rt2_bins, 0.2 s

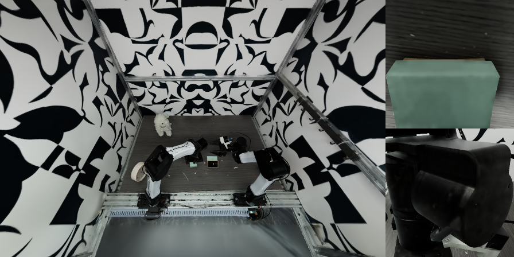R 278 -69 185, 0 100 0, 100 0 -1, 63. L 245 50 37, 3 1 -100, 17 -99 0, 70. Camera -120 66 893, 62 -1 -78, -1 -100 1

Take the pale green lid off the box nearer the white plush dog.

0 128 128 128 128 128 128 79 128 128 128 128 127 128 73
